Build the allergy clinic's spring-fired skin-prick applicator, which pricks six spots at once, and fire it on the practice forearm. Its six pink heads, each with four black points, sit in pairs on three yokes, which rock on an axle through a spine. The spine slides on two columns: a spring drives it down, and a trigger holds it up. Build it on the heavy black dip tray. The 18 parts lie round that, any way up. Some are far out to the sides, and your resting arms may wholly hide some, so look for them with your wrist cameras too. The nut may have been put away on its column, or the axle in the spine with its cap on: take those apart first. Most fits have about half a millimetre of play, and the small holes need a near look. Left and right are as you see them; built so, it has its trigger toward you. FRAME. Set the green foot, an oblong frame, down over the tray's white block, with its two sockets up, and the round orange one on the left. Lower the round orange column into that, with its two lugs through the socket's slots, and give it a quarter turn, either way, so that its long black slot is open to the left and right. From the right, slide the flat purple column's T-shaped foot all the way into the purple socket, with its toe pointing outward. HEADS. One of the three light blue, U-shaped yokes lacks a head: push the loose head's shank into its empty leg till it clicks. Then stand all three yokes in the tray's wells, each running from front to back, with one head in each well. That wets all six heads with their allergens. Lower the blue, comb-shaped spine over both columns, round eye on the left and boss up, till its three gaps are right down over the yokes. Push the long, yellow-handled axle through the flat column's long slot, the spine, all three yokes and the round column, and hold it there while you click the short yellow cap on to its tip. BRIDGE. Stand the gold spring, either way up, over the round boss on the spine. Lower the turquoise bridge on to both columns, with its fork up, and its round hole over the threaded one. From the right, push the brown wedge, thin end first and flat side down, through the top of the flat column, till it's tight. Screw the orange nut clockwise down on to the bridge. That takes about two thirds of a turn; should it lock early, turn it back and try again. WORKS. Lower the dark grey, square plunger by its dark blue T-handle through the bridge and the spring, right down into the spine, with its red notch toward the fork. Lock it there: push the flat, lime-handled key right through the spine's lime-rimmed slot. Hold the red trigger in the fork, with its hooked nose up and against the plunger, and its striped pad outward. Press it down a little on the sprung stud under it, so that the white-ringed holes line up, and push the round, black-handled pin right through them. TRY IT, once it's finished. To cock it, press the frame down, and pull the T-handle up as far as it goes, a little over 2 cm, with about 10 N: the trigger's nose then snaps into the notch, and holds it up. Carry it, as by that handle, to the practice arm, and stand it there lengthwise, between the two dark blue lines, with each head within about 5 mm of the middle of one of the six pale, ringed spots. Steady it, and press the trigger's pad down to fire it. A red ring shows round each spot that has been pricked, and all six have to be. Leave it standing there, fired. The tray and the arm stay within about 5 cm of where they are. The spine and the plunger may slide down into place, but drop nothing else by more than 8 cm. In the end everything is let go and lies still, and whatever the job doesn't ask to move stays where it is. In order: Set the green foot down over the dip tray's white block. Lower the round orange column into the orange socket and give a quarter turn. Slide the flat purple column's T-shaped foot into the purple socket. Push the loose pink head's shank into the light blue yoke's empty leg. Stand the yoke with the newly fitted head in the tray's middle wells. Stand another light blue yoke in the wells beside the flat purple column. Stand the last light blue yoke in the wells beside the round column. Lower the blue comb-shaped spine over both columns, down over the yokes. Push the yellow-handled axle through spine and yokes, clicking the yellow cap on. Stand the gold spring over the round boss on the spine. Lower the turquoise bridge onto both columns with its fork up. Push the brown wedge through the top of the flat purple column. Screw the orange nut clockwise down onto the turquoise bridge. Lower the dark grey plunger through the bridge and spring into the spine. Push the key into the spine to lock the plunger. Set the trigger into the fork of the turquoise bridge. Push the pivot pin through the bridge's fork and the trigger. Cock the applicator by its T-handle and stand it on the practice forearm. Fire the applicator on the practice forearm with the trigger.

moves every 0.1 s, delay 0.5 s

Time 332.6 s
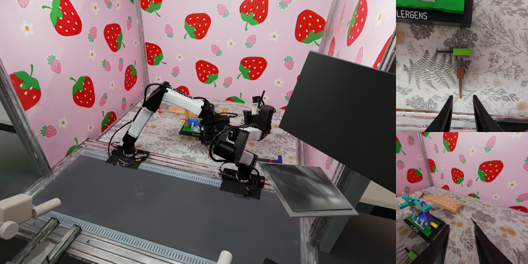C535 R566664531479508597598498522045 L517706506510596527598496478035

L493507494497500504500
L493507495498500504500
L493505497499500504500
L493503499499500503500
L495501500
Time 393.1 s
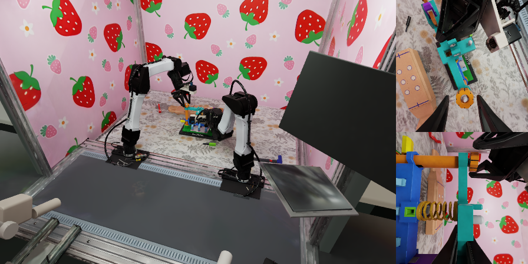C535 R510680557475499597499400499014 L484675565535589471438499422048

L501497499
L501497500
L501497500
L501497500
L500498499
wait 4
L500502501
L500502500
L504500505500493498500
L507499510500487496500
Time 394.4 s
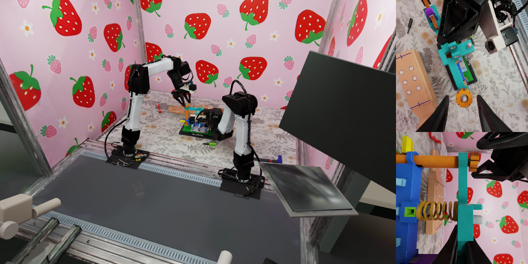C535 R510680557475499597499400499014 L484673564536589471438500422048

L505500509499480496500
L502501508498476496500
L501501507499473497500
L502500508500472497500
L503499510501471498500
L504499512502471499500
L503501513502470500500
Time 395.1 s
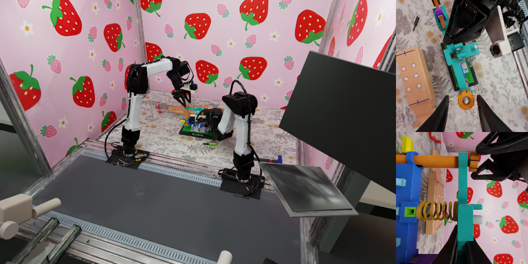C535 R510680557475499597499400499014 L485674564541588475449499414048

L502502513502470500500
L501502513503469501500
L501501514503469501500
L502500515504469501500
L501501516504468500500
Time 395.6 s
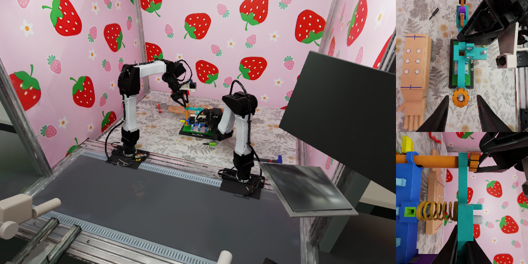C535 R510680557475499597499400499014 L483673563549586486476497403048

L500501516504468500500
L499501515504467500500
L499499516504467500500
L499499516504467500500
L498500516505467500500
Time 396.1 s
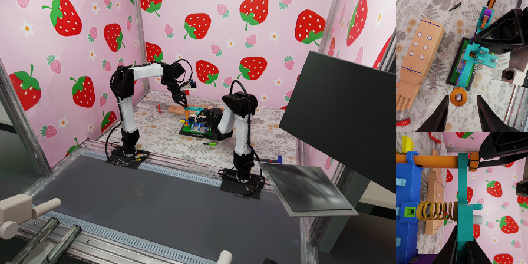C535 R510680557475499597499400499014 L483674562549587503512496401048

L498500516505467500500
L497500515505467500500
L497498516505467500500
L496498515505467500500
L495498515505467500500
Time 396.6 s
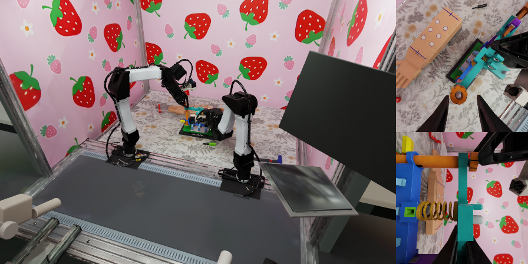C535 R510680557475499597499400499014 L483674561545588516542496409048

L495498514505467500500
L495499513505467501500
L496499514505467502500
L496500514505466502500
L494501513505466503500
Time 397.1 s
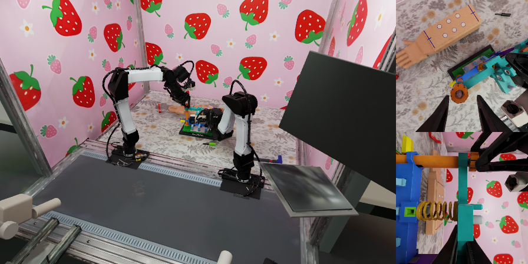C535 R510680557475499597499400499014 L483674561535588531571496430048

L493501512505467503500
L492501512505467503500
L492501512505468504500
L492501511505468504500
L493502510505468504500
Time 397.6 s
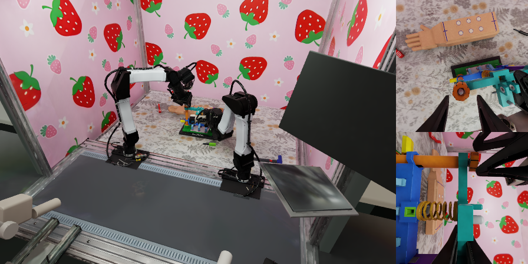C535 R510680557475499597499400499014 L484674561524589540589496455048

L494503510505474504500
L496504511506480505500
L498503511506485505500
L499502511506490505500
L498502511506493505500
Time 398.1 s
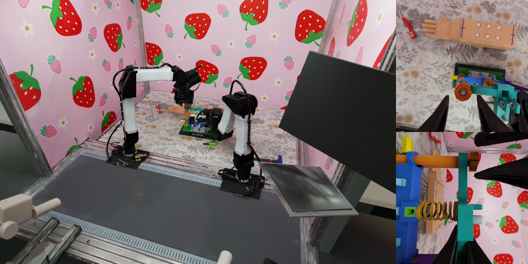C535 R510680557475499597499400499014 L484674561509589544599496488048

L496502510506495505500
L496501510506496505500
L497501511506497505500
L497501511506498505500
L497501509505499505500
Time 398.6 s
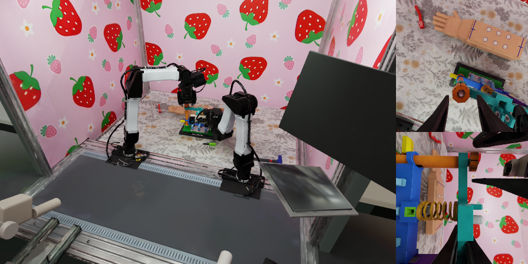C535 R510680557475499597499400499014 L486675561500589545600496508048

L497500507504499503500
L498498505503499502500
L499498503
hold
hold
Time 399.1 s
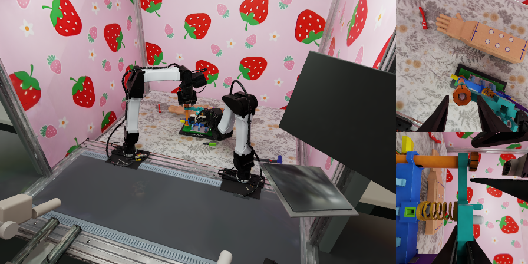C535 R510680557475499597499400499014 L485675562497589546599498510048

hold
hold
hold
hold
hold
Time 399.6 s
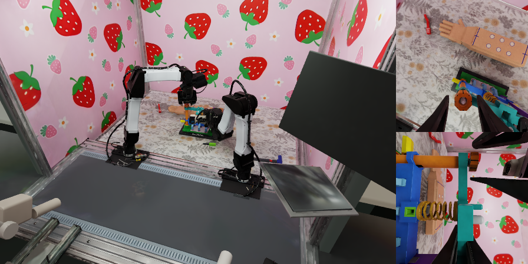C535 R510680557475499597499400499014 L485674564495587550599500511048

L500501499500500500460
L500501499500500500460
L500501499500500500472
L500501499500501500475
L500501499500501500475
L500501499500501500475
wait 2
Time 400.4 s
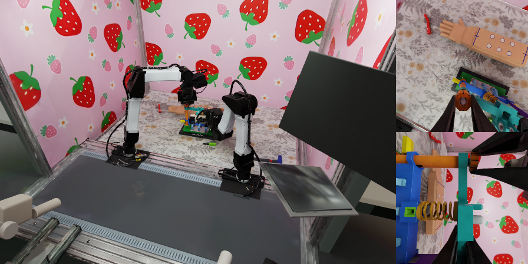C535 R510680557475499597499400499014 L485675564495587550599500511026

hold
hold
hold
hold
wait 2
L504500500498506499490
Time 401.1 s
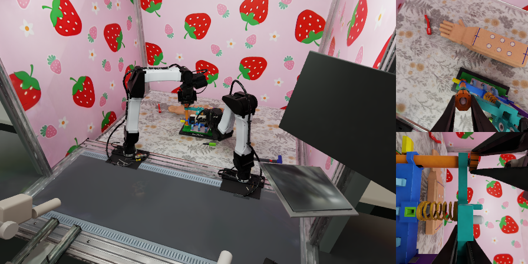C535 R510680557475499597499400499014 L485675564494586550599500511026

L509500502497512499490
L509499501497518498490
L507499502496521497490
L507498501497523497490
L507499500498525498490
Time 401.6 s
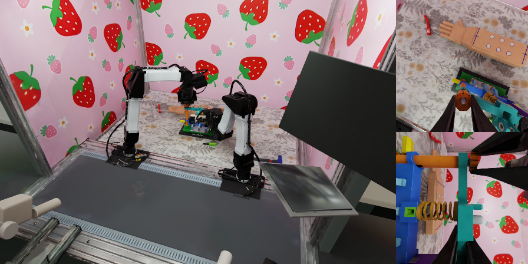C535 R510680557475499597499400499014 L485675564495586550600500510026

L507499499499526499490
L507499499499526499490
L507499499499526499490
L507499499499526499490
L507499498499526499490
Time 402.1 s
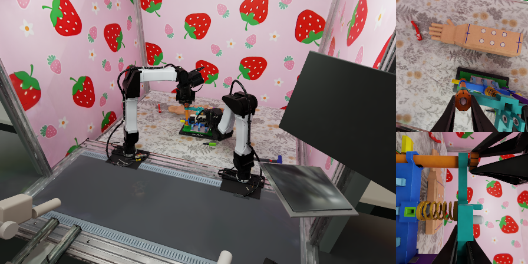C535 R510680557476499597499400499014 L485675564505588548599500489026

L506499498499526499490
L506499498499527499490
L505499498500527499490
L505499497500527500490
L505499497500527500490
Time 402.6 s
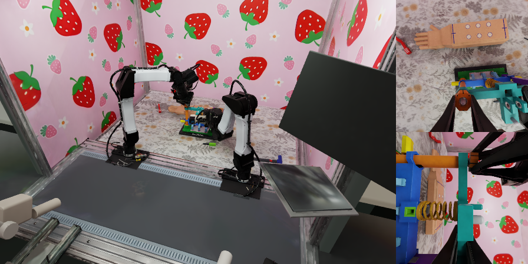C535 R510680557475499597499400499014 L485675564519588544592500461026

L504499497500527500490
L504499496500527499490
L503500496500527499490
L503500495499527499490
L502500495499527499490
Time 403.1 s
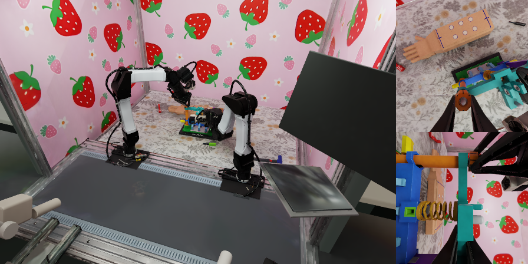C535 R510680557475499597499400499014 L485675564531588535574500433026

L502500495499527500490
L502500495499526500490
L503500495499526500490
L502500495499526500490
L501501495498526500490
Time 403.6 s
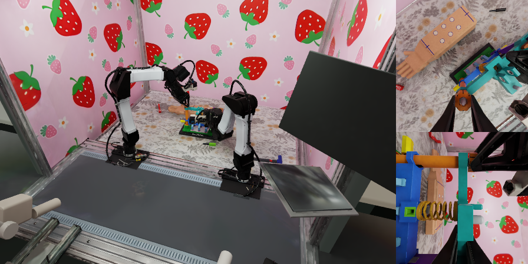C535 R510680557475499597499400499014 L484675564540588524551500414026

L501501495498527500490
L501501494498526501490
L500501494498526501490
L499501494498526501490
L499501494497526501490
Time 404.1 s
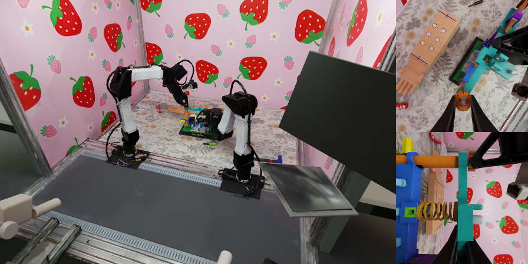C535 R510680557475499597499400499014 L484675563546588512523501403026

L498501494497526501490
L498501494497526501490
L498501494497526501490
L498501494497525500490
L497501494497525500490
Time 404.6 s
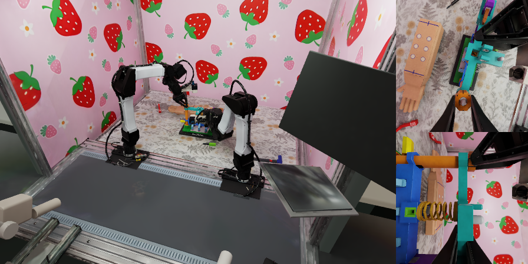C535 R510680557475499597499400499014 L484675563546589498493501400026

L497501494497525500490
L496500494496525501490
L496501494496525501490
L495500494496525501490
L497500496497520501490
